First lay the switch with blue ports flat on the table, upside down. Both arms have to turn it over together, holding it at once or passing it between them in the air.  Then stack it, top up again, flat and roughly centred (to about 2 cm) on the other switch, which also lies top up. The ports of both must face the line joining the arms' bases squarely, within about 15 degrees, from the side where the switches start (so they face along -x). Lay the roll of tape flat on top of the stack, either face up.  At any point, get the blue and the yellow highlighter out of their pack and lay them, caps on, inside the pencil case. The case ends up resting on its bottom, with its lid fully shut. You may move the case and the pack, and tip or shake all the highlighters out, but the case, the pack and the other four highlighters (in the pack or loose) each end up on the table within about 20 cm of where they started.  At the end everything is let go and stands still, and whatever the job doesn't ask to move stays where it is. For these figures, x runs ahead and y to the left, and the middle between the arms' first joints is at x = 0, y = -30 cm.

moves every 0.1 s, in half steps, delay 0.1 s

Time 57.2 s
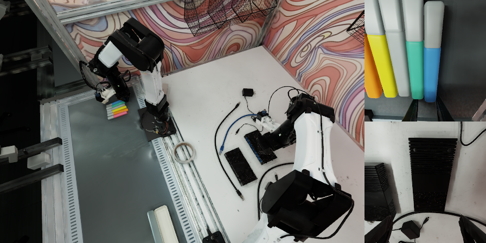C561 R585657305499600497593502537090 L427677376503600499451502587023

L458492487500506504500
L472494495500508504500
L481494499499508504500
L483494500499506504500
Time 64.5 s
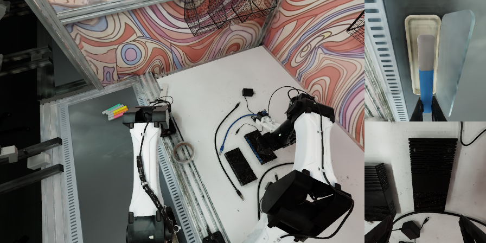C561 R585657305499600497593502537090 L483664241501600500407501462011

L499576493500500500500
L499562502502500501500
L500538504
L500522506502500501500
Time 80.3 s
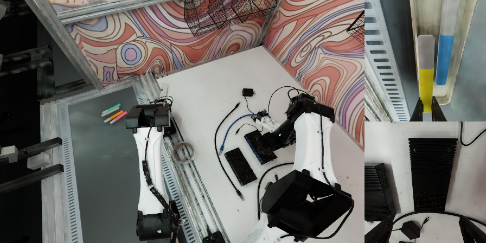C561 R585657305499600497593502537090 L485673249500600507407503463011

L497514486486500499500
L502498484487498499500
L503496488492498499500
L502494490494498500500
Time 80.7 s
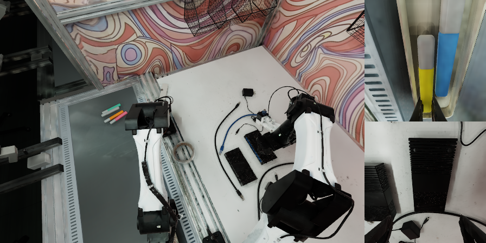C561 R585657305499600497593502537090 L484676249500600504407502463011

L502494490494498500500
L501494492
L501494492
L502494494496498499507
L501492498498498499507
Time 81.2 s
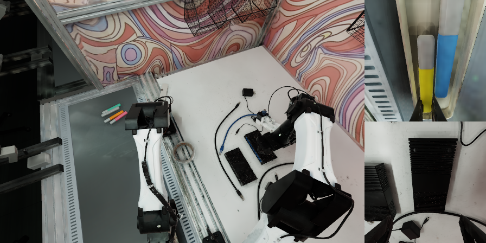C561 R585657305499600497593502537090 L484676249500600503407501463012

L500480506502498501506
L503468514504498500500
L502440512504498500506
L500412504502498501505
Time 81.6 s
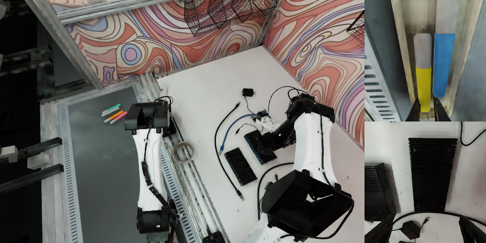C561 R585657305499600497593502537090 L483675250499600504407500463020

L501408492497498501517
L498416484493498501514
L493440484494498504524
L490456487496498505517
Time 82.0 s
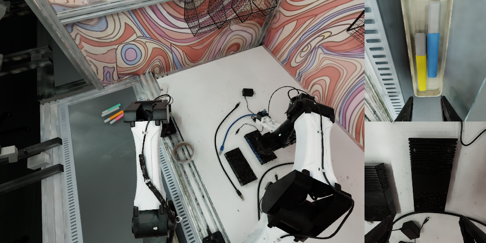C561 R585657305499600497593502537090 L483665247499600502407500463044

L486460486496498505528
L483464483497498507519
L482466480497498507524
L482474480497498507515
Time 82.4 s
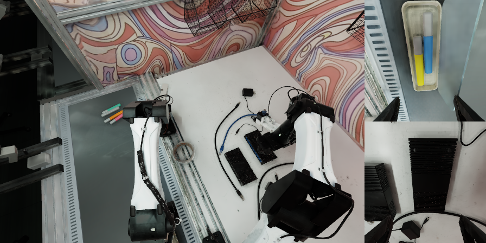C561 R585657305499600497593502537090 L482660245497600499407497463077

L486488486500498506514
L489498489502498505506
L493502491
L492502493
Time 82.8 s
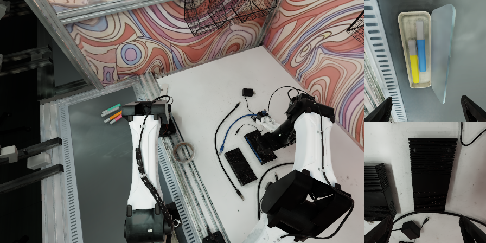C561 R585657305499600497593502537090 L481658243496600498407495463091

L494502493
L493502495
L494502493
L494502493
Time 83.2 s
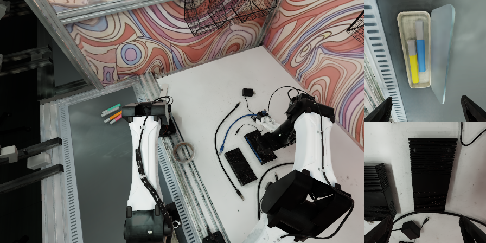C561 R585657305499600497593502537090 L481658243495600498407495463091

L496502494
hold
hold
hold
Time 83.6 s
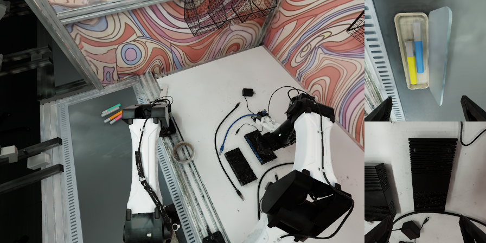C561 R585657305499600497593502537090 L480658242494600499408494462091

hold
hold
R511524515505500498500 L500510500
R521550528510502496500 L500518500
R521580523508502497500 L498546499497498503500
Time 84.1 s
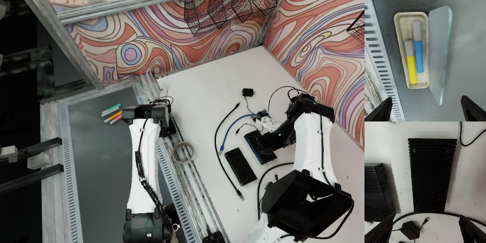C561 R585658306500600498593501537090 L480658242494600499408494462091

R519600516 L497574501
R512592507500502500500 L497578501496496511500
R506582500497502503500 L501562492488496514500
R503558499 L505538487482496523488
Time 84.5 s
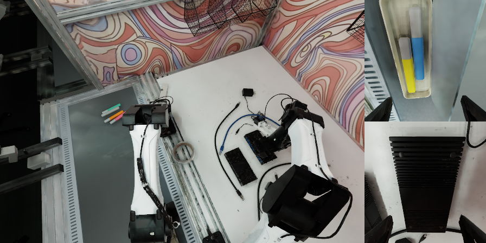C561 R586670306500600499593501536090 L478669244490600501408491462091

R501538496497500503500 L511520489479498530488
R503526499 L515498489474498537483
R501524498 L513484490470502542489
R501522496 L509478493468504541485
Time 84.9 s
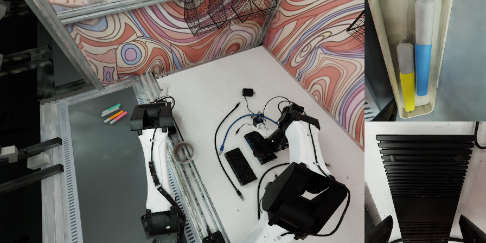C561 R586672306500600499593500536090 L481673245474597495413475457069

R501522496 L507478492468506541490
R501522496497500503466 L511482494471506534486
R501522498497500503466 L512486496474508526491
R498516495497500503480 L516488498482508508491
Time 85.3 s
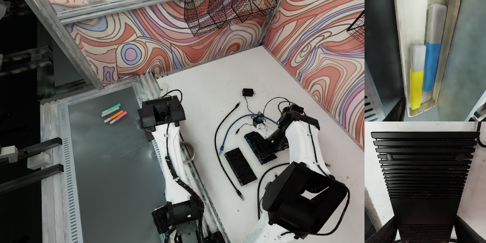C561 R586673306499600498593501536067 L483672246457589487420456458051

R495514491494500504489 L517488500490508494495
R491500484491500505489 L518490503496508479494
R487486478489500506489 L524492505501506470500
R490454481489500506490 L530496506505506461494
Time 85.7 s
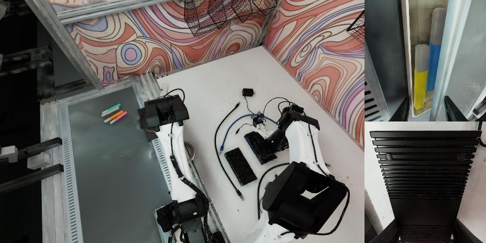C561 R586673306499600498593501536067 L485673246459590487419458460044

R491422484491500505490 L528496505509504456500
R499414497499500502490 L527498507511502457495
R505416509506500496490 L526502506511500457500
R501442503 L525504508510500465500
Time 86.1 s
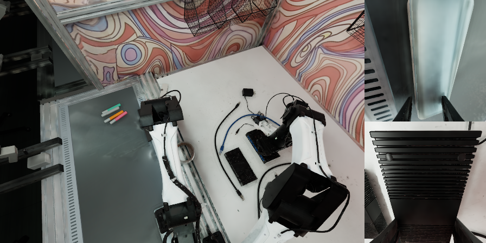C561 R587665306498600497593503536067 L486673246475597492411474462037

R498460499 L525508508509498471500
R497470497 L523508507506498479500
R499470497 L522510509504498484500
R500470500 L519510507504498489500
